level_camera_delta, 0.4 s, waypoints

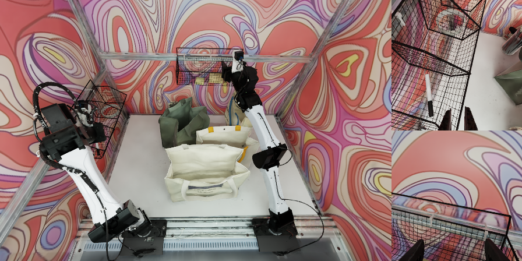R 171 399 755, -24 -23 94, 97 -11 22, 67. L -371 494 389, -18 69 70, 97 -1 26, 13. Camera 886, 1 78 63, 100 -1 0

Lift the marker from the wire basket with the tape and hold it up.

R506495500501503502501 L499502501500500500499
